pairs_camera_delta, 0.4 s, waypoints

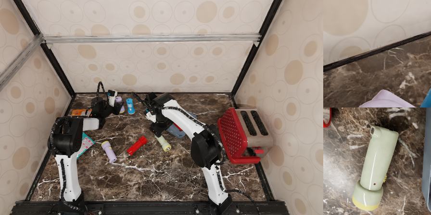R 3 122 879, 1 59 81, 66 -61 43, 66. L -260 -36 1057, 44 -46 77, 89 35 -30, 36. Camera 885, 0 -64 -77

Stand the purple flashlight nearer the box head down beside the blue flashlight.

R: position x=+5 y=+4 z=-2 rotation rx=-3.1 ry=+2.4 rz=+1.7 grip=+1 | L: position x=+0 y=+1 z=+0 rotation rx=-0.1 ry=+0.0 rz=-0.1 grip=-12
